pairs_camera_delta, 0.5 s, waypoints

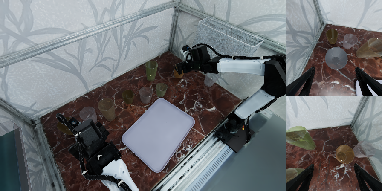R 248 -194 886, -34 -21 92, 89 -39 24, 95. L -239 175 577, -60 2 80, 61 -63 48, 95. Camera 759, 0 -60 -80

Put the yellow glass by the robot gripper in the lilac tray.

R: position x=+30 y=-1 z=+46 rotation rx=-17.4 ry=+9.6 rz=+4.2 | L: position x=+13 y=+13 z=+7 rotation rx=-9.8 ry=+11.2 rz=-3.4
